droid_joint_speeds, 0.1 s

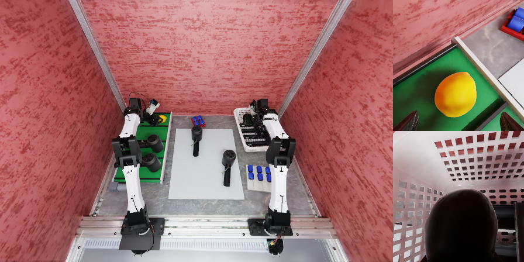R joints -3 145 136 -50 -13 -1, 615 -297 90, 53 18 -83, 8 -98 -17, 39. L joints 10 141 130 -41 34 35, 613 315 125, 59 -46 -66, -60 -80 2, 76. Camera -119 57 893, 63 0 -78, 0 -100 1

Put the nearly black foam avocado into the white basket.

[0.00, -0.05, -0.43, 0.35, -0.01, -0.01, 0.69, 0.00, -0.02, -0.02, 0.00, 0.00, 0.00, 0.16]
